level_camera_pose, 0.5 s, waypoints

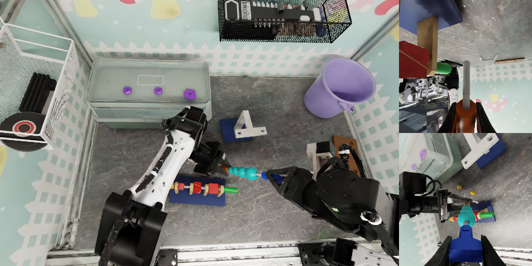R 213 457 89, -41 76 50, 76 59 -28, 33. L 123 604 142, 76 58 -28, 40 -8 91, 18. Camera 750, 6 91 40, 100 -7 0
R553614272459576550576559472033 L531651286576558472540492591018

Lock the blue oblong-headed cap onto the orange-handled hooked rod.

R551617273459576550576559472000 L531651286576558472540492591000
